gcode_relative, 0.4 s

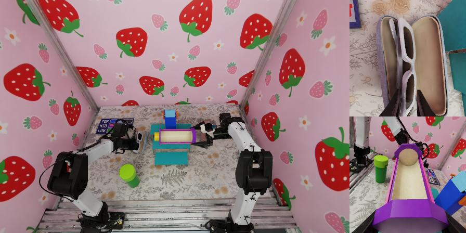R 353 -115 247, -7 99 -15, 96 10 24, 80. L 391 238 59, 46 -21 -86, -8 -98 19, 23. Camera -77 -64 900, 64 6 -76, 7 -100 -2

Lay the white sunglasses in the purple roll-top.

T1 G91 G1 X-0.1 Y0.0 Z0.3 A0.0 B0.0 C0.0 S38.5
T2 G91 G1 X-1.2 Y-0.5 Z-2.9 A0.0 B0.1 C0.0 S22.0
